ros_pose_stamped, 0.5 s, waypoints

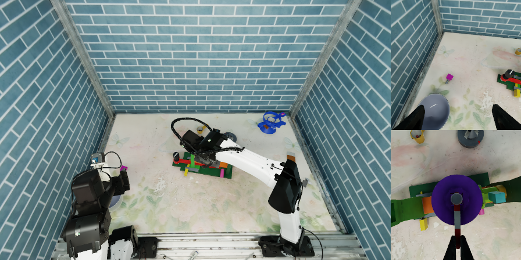R 311 -10 182, 45 -15 -88, -34 -94 -1, 6. L 185 343 292, 84 16 -52, 19 -98 0, 83. Camera -126 62 903, 64 -1 -77, -1 -100 1
right_pose: {position: {x: 0.3105, y: -0.0099, z: 0.1822}, orientation: {x: 0.955, y: -0.168, z: 0.241, w: 0.036}}
right_gripper: {position: 0.0062}
left_pose: {position: {x: 0.1851, y: 0.3425, z: 0.2919}, orientation: {x: -0.868, y: -0.084, z: -0.488, w: 0.047}}
left_gripper: {position: 0.0827}

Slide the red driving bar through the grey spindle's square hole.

right_pose: {position: {x: 0.3275, y: -0.0148, z: 0.1823}, orientation: {x: 0.951, y: -0.174, z: 0.250, w: 0.046}}
right_gripper: {position: 0.0000}
left_pose: {position: {x: 0.1852, y: 0.3425, z: 0.2919}, orientation: {x: -0.868, y: -0.084, z: -0.488, w: 0.047}}
left_gripper: {position: 0.0820}
